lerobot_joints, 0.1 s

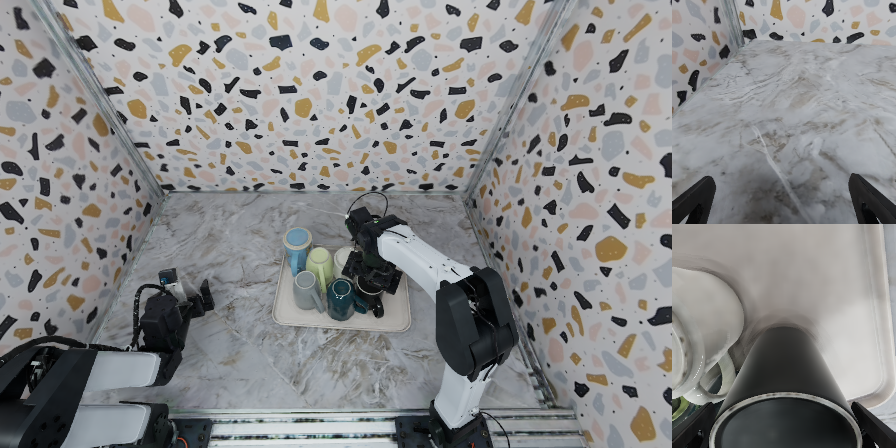R joints 25 106 82 -63 4 50, 327 -165 86, 8 -4 -100, -42 -91 0, 95. L joints -5 82 7 54 -17 -5, 324 327 68, 91 22 -35, 23 -97 -1, 95. Camera -59 -55 792, 64 -2 -77, -1 -100 2
{"right_j1.pos": 24.7, "right_j2.pos": 105.8, "right_j3.pos": 82.4, "right_j4.pos": -63.1, "right_j5.pos": 3.5, "right_j6.pos": 49.7, "right_grip.pos": 100, "left_j1.pos": -4.7, "left_j2.pos": 82.1, "left_j3.pos": 6.7, "left_j4.pos": 53.5, "left_j5.pos": -17.0, "left_j6.pos": -4.9, "left_grip.pos": 100}

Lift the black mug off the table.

{"right_j1.pos": 24.7, "right_j2.pos": 105.9, "right_j3.pos": 82.3, "right_j4.pos": -62.9, "right_j5.pos": 3.5, "right_j6.pos": 49.6, "right_grip.pos": 58, "left_j1.pos": -5.1, "left_j2.pos": 78.6, "left_j3.pos": 6.1, "left_j4.pos": 51.0, "left_j5.pos": -14.2, "left_j6.pos": -7.5, "left_grip.pos": 100}
